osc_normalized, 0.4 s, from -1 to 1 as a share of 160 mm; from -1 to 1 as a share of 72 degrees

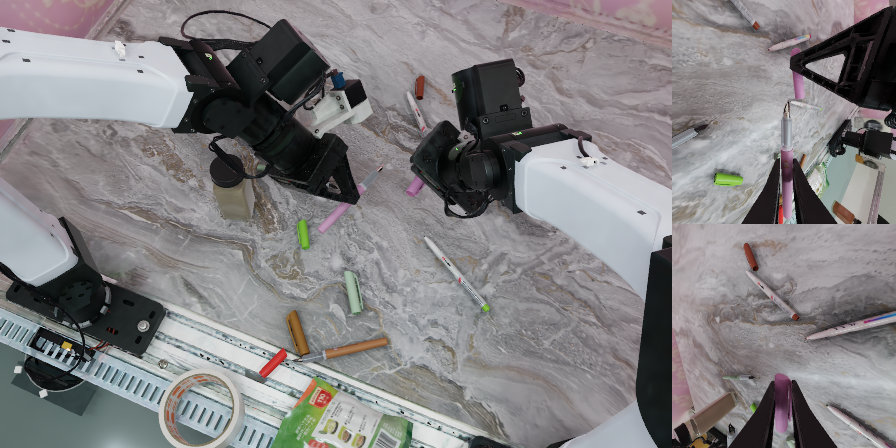R 318 -49 73, 35 40 -85, -17 -87 -47, 16. L 232 35 96, 6 -68 -74, -26 -72 64, 10. Camera -84 -78 703, 40 16 -90, 38 -93 0

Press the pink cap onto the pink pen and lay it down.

[-0.035, 0.042, -0.069, 0.029, 0.009, -0.049, 1.00, 0.059, -0.017, 0.006, 0.001, 0.003, 0.014, 1.00]
